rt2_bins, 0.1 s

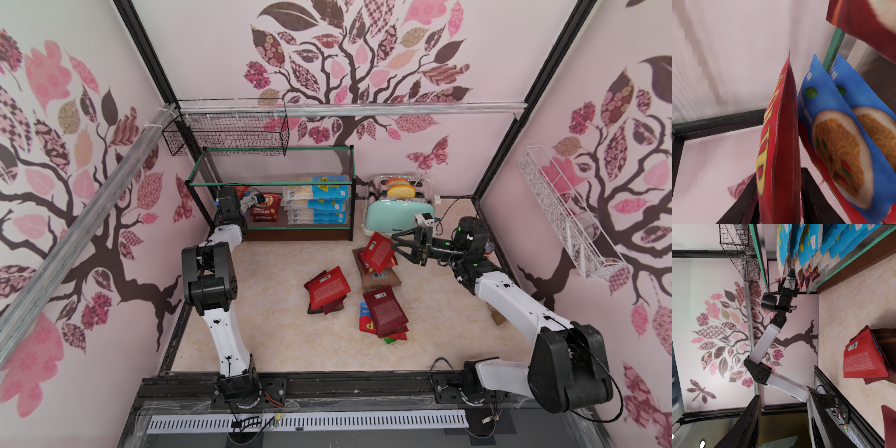R 312 -107 276, 30 95 -9, -3 -8 -100, 39. L 593 451 180, 86 42 -30, -30 -8 -95, 28. Camera -123 61 883, 64 0 -77, -2 -100 -1

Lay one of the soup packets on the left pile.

0 129 130 121 121 135 125 255 128 128 127 127 128 127 137
